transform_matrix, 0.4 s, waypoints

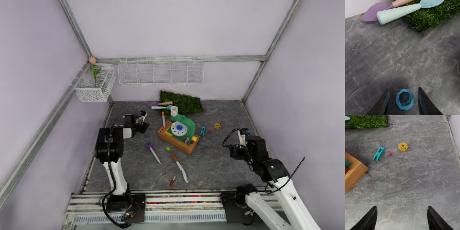R 219 -284 201, 71 0 -70, -1 -100 0, 66. L 494 248 36, 68 -40 -62, -50 -87 0, 36. Camera -113 59 888, 63 -1 -78, -2 -100 0
right matrix: 0.702 -0.007 0.712 0.219 -0.007 -1.000 -0.004 -0.284 0.712 -0.002 -0.702 0.201; gripper: 0.066
left matrix: 0.535 -0.500 0.681 0.494 -0.306 -0.866 -0.396 0.248 0.788 0.004 -0.616 0.036; gripper: 0.036

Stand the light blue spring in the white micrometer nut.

right matrix: 0.701 -0.007 0.713 0.219 -0.007 -1.000 -0.003 -0.284 0.713 -0.003 -0.701 0.202
left matrix: 0.545 -0.504 0.670 0.491 -0.309 -0.863 -0.399 0.248 0.780 0.010 -0.626 0.034; gripper: 0.028
